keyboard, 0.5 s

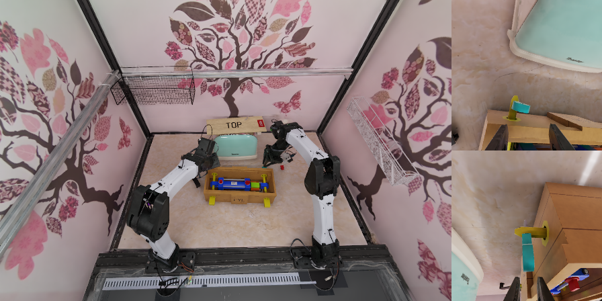R 197 771 543, -39 92 -9, 10 -6 -99, 17. L -73 741 534, 18 80 58, 93 -32 15, 37. Camera 888, -1 77 64, 100 1 0

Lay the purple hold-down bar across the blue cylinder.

R> d1 r1 x1 L> a56 f8 w4 q5 j3
